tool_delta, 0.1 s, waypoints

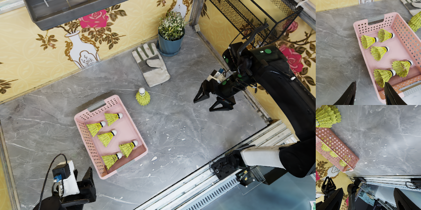R 178 561 206, -53 81 -25, 84 48 -25, 77. L -242 576 -28, -14 65 74, 98 -1 19, 45. Camera 754, 1 94 34, 100 -1 0

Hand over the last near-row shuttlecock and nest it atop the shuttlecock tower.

R500500500500500500501 L446447446523497480501
